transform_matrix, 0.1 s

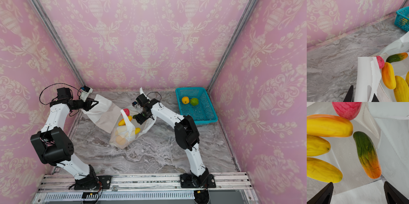R 378 30 100, 23 31 -92, 74 -67 -4, 80. L 435 335 220, 62 -56 -55, -61 -78 12, 18. Camera -110 -45 880, 63 -1 -77, -1 -100 0
right matrix: 0.630 0.742 0.227 0.378 0.677 -0.669 0.308 0.030 0.380 -0.041 -0.924 0.100; gripper: 0.080
left matrix: 0.498 -0.610 0.617 0.435 -0.263 -0.784 -0.562 0.335 0.826 0.118 -0.551 0.220; gripper: 0.018

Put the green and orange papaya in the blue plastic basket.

right matrix: 0.608 0.749 0.264 0.385 0.678 -0.663 0.318 0.018 0.413 -0.014 -0.911 0.105
left matrix: 0.498 -0.610 0.616 0.435 -0.264 -0.784 -0.562 0.335 0.826 0.118 -0.552 0.220; gripper: 0.014
